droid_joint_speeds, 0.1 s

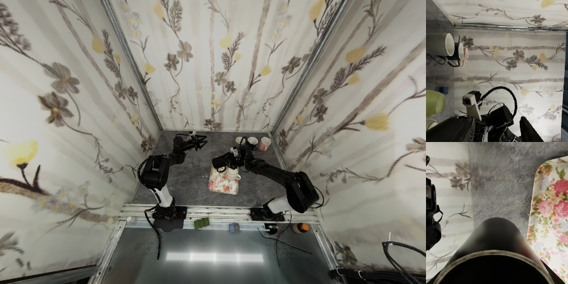R joints 30 83 47 -1 -35 58, 295 -30 155, 29 82 -50, -4 -51 -86, 80. L joints -8 100 50 60 57 -102, 404 100 257, 39 -92 8, 2 10 100, 43. Camera -148 49 877, 65 0 -76, 1 -100 2

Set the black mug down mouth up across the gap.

[-0.27, 0.63, 0.27, 0.89, -0.24, 0.76, 0.58, 0.01, 0.00, 0.00, 0.00, 0.01, 0.00, 0.55]
